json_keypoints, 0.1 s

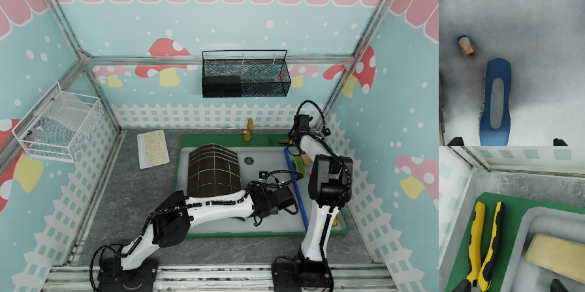R 537 -417 121, 52 -49 -70, -85 -32 -41, 61. L 234 -180 110, 51 -20 -83, -14 -98 15, 64. Camera -126 -7 878, 64 0 -77, 2 -100 2
{"right": {"points": [474.5, -357.7, 205.3, 571.3, -403.6, 137.7, 502.4, -429.8, 105.0]}, "left": {"points": [172.0, -156.8, 210.2, 227.9, -221.7, 116.2, 239.6, -139.1, 103.9]}}

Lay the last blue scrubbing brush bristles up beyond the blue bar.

{"right": {"points": [461.9, -370.6, 218.5, 569.0, -393.9, 155.0, 507.1, -428.0, 115.1]}, "left": {"points": [197.7, -165.7, 180.8, 251.0, -219.8, 78.9, 264.0, -137.1, 76.2]}}
